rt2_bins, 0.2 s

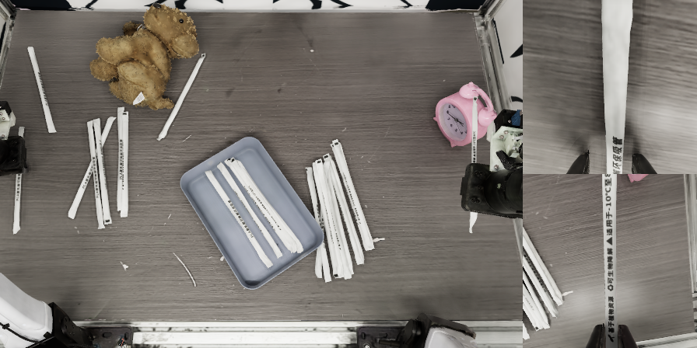R 235 -367 207, 25 -6 -97, -17 -98 1, 7. L 342 481 17, -1 8 -100, 13 -99 -8, 27. Camera 52 -29 843, 32 0 -95, 0 -100 0

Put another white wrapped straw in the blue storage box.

0 127 143 128 129 127 137 236 128 128 127 128 128 128 172
